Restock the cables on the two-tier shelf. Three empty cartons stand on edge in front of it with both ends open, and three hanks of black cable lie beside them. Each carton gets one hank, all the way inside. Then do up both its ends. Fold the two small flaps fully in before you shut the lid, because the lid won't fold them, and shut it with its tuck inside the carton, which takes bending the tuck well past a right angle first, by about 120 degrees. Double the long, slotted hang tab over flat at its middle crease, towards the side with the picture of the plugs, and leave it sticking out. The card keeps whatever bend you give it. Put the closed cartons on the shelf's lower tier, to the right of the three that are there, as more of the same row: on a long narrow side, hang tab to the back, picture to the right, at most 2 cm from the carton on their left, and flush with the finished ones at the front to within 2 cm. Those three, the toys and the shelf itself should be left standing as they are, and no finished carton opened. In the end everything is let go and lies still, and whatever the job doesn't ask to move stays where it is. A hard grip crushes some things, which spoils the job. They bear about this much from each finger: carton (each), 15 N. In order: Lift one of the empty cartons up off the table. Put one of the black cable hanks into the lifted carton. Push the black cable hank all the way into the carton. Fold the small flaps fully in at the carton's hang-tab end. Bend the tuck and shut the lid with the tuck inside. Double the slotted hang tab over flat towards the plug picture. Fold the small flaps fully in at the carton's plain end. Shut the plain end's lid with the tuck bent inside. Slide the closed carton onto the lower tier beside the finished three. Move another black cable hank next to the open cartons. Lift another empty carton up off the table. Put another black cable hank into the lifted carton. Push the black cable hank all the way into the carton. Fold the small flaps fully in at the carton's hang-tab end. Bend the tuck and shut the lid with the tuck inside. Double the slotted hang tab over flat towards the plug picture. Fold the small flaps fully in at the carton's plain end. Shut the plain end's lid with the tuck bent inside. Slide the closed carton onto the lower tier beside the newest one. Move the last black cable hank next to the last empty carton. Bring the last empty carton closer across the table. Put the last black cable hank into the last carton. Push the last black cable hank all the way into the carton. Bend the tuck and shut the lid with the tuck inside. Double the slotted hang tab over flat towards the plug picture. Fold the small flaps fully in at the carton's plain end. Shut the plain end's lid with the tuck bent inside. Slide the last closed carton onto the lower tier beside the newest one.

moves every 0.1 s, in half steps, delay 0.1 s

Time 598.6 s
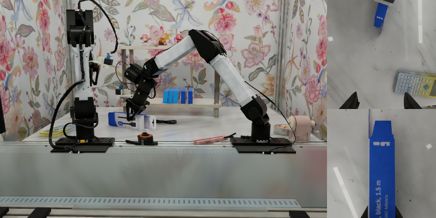C511 R458576581457588522545499589030 L420540594520598496482500402054

R516482493498500498523
R530464489498498496500
R556434489498498500500
R578402494498498504500
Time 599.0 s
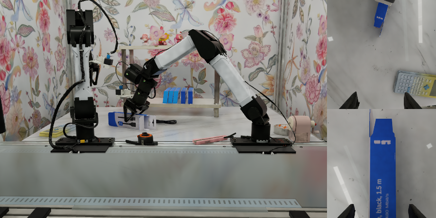C511 R460575580458588521545500589062 L420540594520598496482500402054

R599390509503490514500
R607394529507486524500
R620432539509478526500 L526500493500502500500
R618460541509472526500 L551502486498504500500
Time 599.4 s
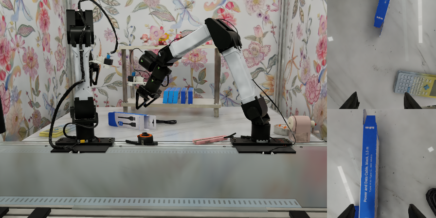C511 R476560583450584520543504590062 L420540594520598496482499402054

R612480539511468526500 L595504474498510500500
R610486539513464527500 L623500466502514500500
R610492539515464527500 L636502462508518500500
R608496541519464527500 L636508464508518500500
